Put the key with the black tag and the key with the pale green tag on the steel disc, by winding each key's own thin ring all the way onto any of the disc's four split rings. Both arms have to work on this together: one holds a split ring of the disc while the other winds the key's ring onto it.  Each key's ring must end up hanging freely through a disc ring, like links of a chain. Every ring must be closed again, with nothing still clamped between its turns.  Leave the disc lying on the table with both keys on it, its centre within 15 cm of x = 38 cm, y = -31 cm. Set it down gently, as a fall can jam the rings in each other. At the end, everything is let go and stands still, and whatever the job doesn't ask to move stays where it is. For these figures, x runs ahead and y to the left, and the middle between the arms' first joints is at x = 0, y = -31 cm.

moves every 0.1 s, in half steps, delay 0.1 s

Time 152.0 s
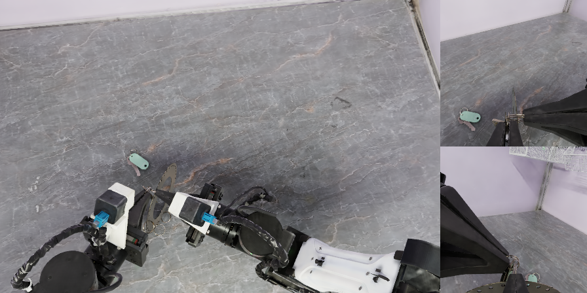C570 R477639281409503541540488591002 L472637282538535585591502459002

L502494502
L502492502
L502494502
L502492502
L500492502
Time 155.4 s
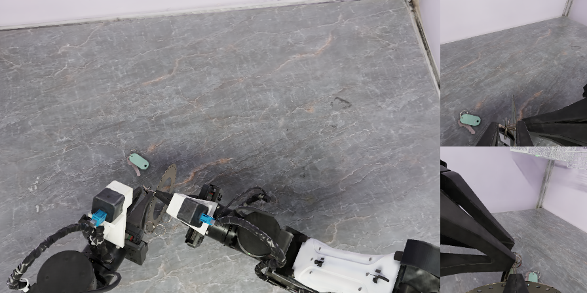C570 R477640281409505540540488591002 L472635282538534586591501459014

R500492500 L498510498
R500494500 L498510500
R502496502508500499499 L495508493491500505500
R502500502512500497499 L493504489487500509500
R502500502525500490499 L495500489475502514500
R502502504536500485499 L495504491462502516500
R504502504544500482499 L497512494454502522500
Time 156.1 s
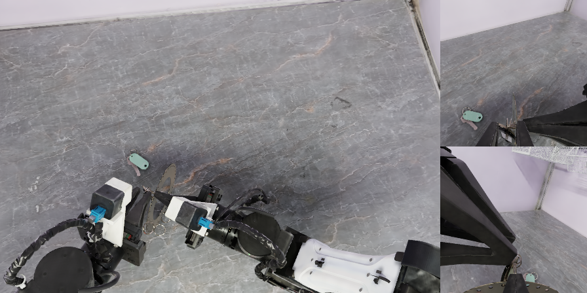C570 R477640281409504540539481590002 L472632282537539584591501459014

R503502506548500481499 L493532489445500525500
R505504507550502481499 L492546483441502526500
R505504509550502481499 L488544481441500526500
R505504509550502479499 L486536479443500525500
R505508509550500479499 L486530479443500525500
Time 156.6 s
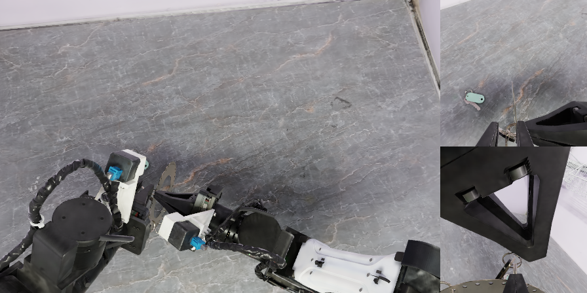C570 R477640281409504541534453581002 L473631284530565570591502459014

R505510509550500479499 L486532477441502524500
R505510507550500479499 L486532477441502526500
R505510509548502479499 L485534472443502525500
R505512507546502478499 L485534470446500523500
R505514507546502480499 L483532470448500523500
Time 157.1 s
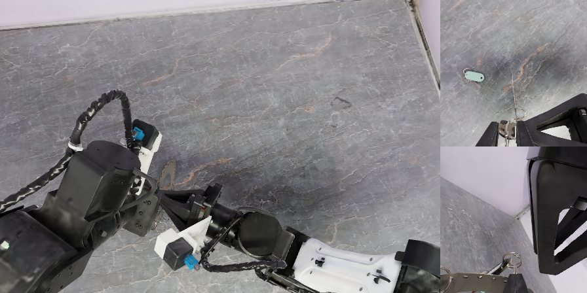C570 R477639281409503540526428564002 L474632286521585548591501459014

R505514507544502480499 L485530472448500521500
R505516507544502480499 L483528472450500521500
R505520507544502478499 L483528470448500521500
R505520507542502478499 L483526468448500523500
R506524505542502478499 L483524470448500523500
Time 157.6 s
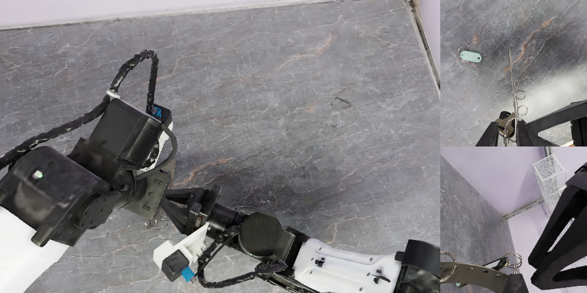C570 R477638281409501541517411542002 L475634287511596526591501459014

R506524505542502478499 L481524468448500523500
R504526504542502478499 L477522466448500523500
R506526505530502483499 L478518462458502518500
R506526505519502488499 L478516460467502513500
R505528507509502493499 L478512460475502510500
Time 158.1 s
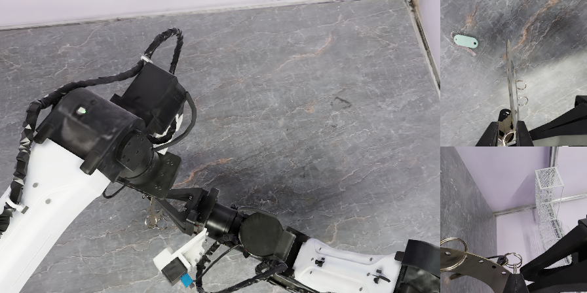C570 R477638281409500541509402520002 L475636288502600506591501459014

R505528507505502494499 L481508468481502506500
R505528507 L482510474483502506500
R506528505 L484510476485502505500
R506526505 L488510481487502505500
R506518505 L491510485490502503500
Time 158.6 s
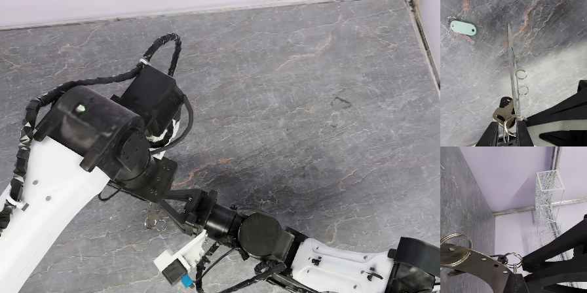C570 R477640281408501540507402517002 L473636285500600500591500459014

R504508502 L495508489494502503500
L496506496
L498504498
L500504498
hold
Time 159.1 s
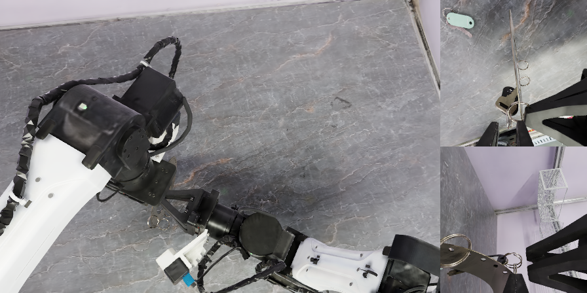C570 R477641281409501541506402517002 L473637284499600497591500458014

hold
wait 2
L500500500
L500500498
L500500496
L503498494
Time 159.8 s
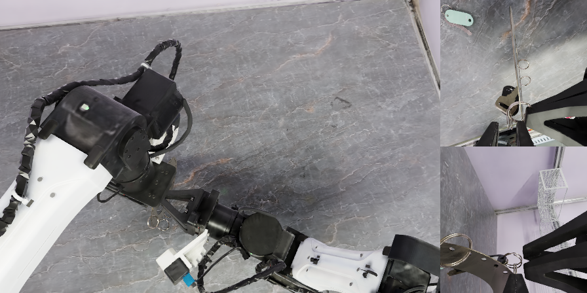C570 R477641281409501541506402517002 L472638283498600495591500458014

L502498496
L502498500
L502498502
L504498502504498496500
L504498502506498497500
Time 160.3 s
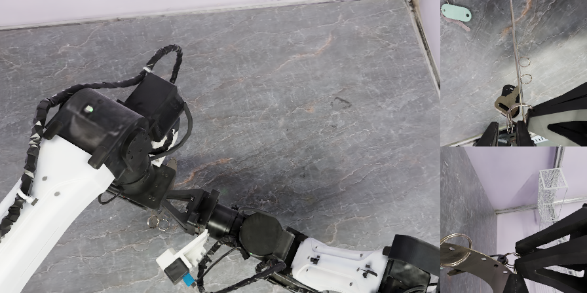C570 R477641281409502541506402517002 L472640282497600493591500458014

L504496502506498497500
L502494502506498497500
R500494502 L504490502506498497500
R500492502 L504490502506498497500
R500492502 L502488502506498497500
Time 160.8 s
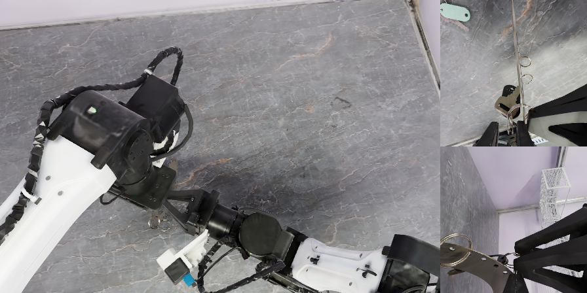C570 R478642281409503541505402517002 L472641282497600493591500458014

R498492500 L504488502506498497500
R498492500 L504488502506498497500
R498492500 L502490502506500497500
R500492500 L502492500
R498494500 L502494500
R498494500
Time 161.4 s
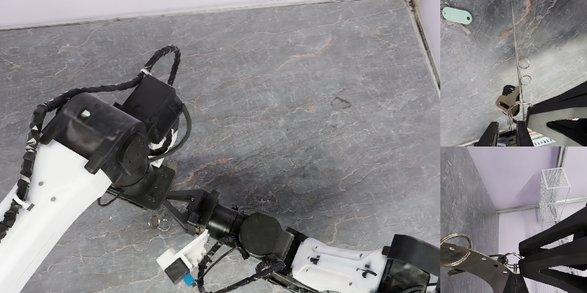C570 R478642281409503541505402517002 L472640282498600496591500459014

R498494500
R500496502
R500496502
R498496500
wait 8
L500500500500500500495
L500502500500500500495
hold
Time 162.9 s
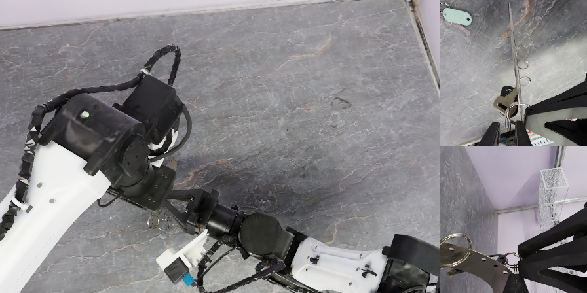C570 R477642281409502541506402517002 L472639282499600496591500459011

hold
hold
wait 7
L498502498498500500495
L498502498498500500495
hold
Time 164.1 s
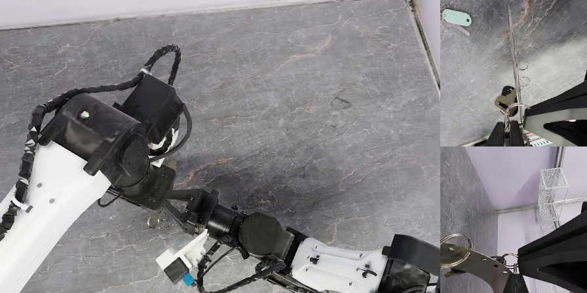C570 R477642282409502541506402517002 L473639283499600497591500459002

hold
hold
hold
hold
hold
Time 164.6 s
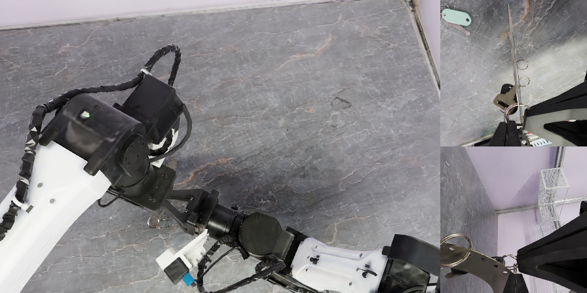C570 R477642282409502541506402517002 L472640283499600496591500459000

hold
hold
L500500500500500500513
L500500500500500500513
L500500500500500500508
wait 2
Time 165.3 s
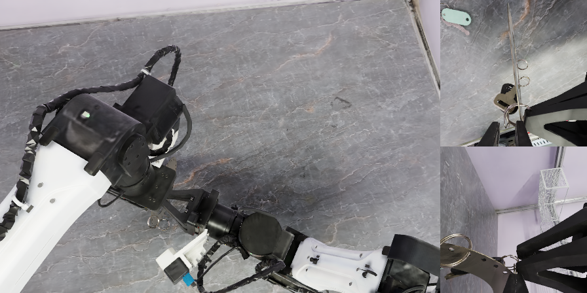C570 R477642282409502541506402517002 L472640282499600496591500459012

hold
L500500498
hold
L498500496
L498498496
L498496498
L500496500
L500496500
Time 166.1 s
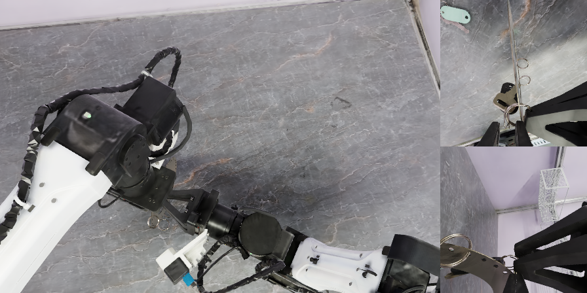C570 R477642282409502541505402517002 L472640282498600495591500459013

L500496498
L500496498
L500496500
L498496500
L498496500
L500496500
L502496500
L502496502
L502496502
L500496502
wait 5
L502498504
L503498506
L503500506
L503502508
L502506504
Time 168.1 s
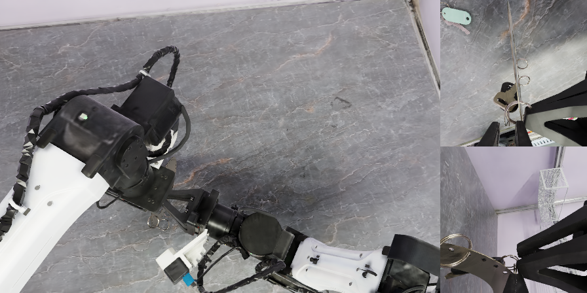C570 R477642282409502541506402517002 L472639282499600497591500459013

L504508504
L504508504
L504508504
L502508504
L502508504
L502508504
L502508502
L502508502
L500508500
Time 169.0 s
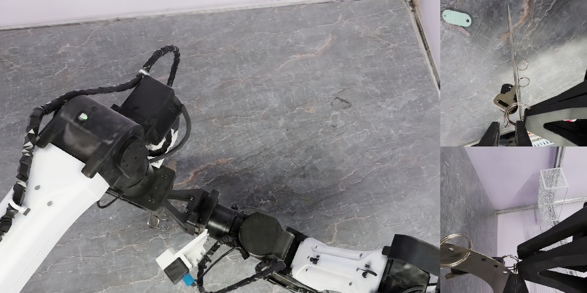C570 R477642282409502541506402517002 L473639283499600497591499459013

L500506500
L500504500
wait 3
L500494500
L500486500
R502496502492500503499 L500482502511500495500
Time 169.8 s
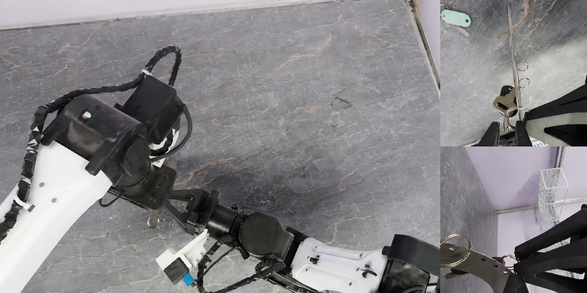C570 R477642282409502541506402517002 L473640283499600497591500459013

R502490504483500506499 L498480502523500490500
R502490504477500510499 L496482500534500485500
R502490504473500511499 L496476498544500482500
R502488504473500513499 L498474504548498481500
R500490504471500513499 L503476510550498479500
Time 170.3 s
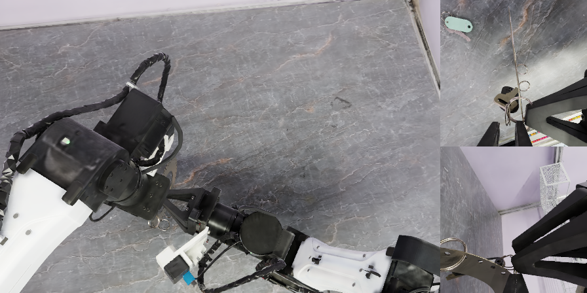C570 R478641282409502541510404527002 L472639281505600508591499458013

R500494502471500513499 L506480517552498479500
R500496502469498513499 L506482519552498479500
R500496502469498513499 L508480521554496477500
R500494502467498513499 L508478523557496475500
R500494502467498513499 L510476525557496475500
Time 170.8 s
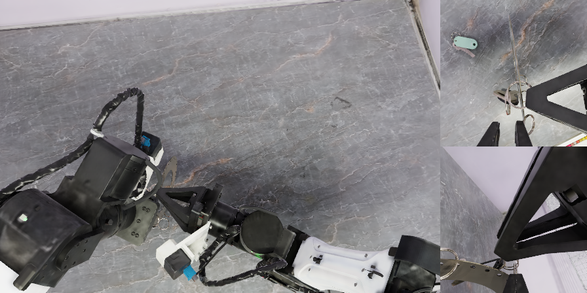C570 R478641282409502541517411543002 L471639279515594532590500457013

R500494502467500513499 L510474525559496476500
R498496502475500510499 L511472529546496480500
R498498500483498506499 L509470527534496485500
R498498498492498503499 L511468529523494488500
L506476521517496492500
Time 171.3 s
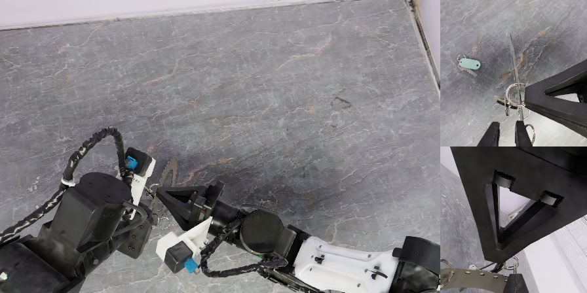C570 R478640282409502541523420555002 L471639280523583551590501457013

L503482514513496493500
L501484510511496495500
L501486508508496497500
L499490506506498497500
L500494502
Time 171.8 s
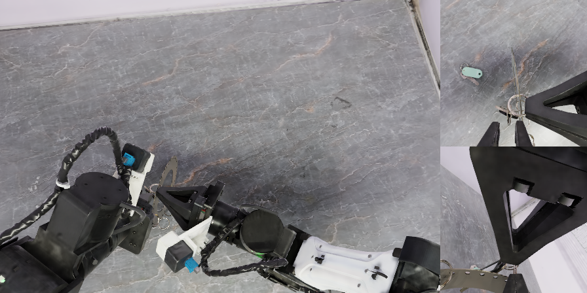C570 R478640282409502541523421556002 L472637282525579555591501458013

hold
hold
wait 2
L500504498
L502506498
L502508498
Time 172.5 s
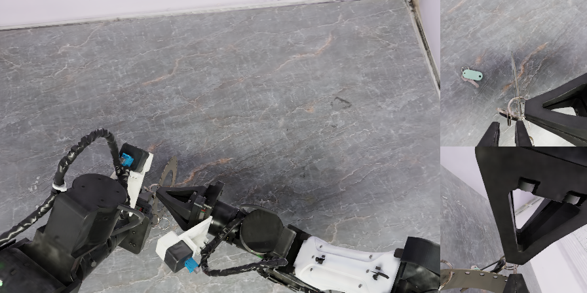C570 R478640282409503541523421556002 L472636282525579557591501459013

L502508502
L504506502
L504506504
L504508504
L504510504
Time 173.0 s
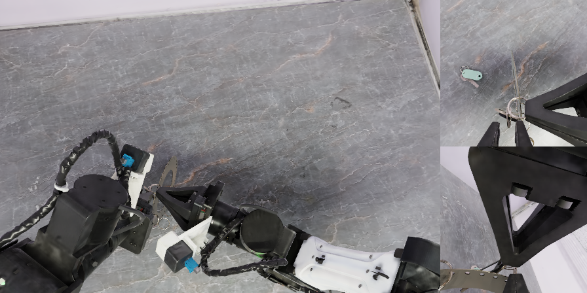C570 R478640282409503541523421556002 L472637282525578557591501459013

L504510504
L504508504
L502506502
L502508502
L502508502
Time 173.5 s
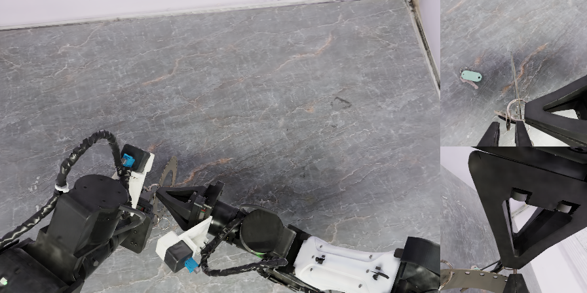C570 R478640282409503541523421556002 L472637282526578557591501459013

L502508500
L502504500
hold
hold
L502504500
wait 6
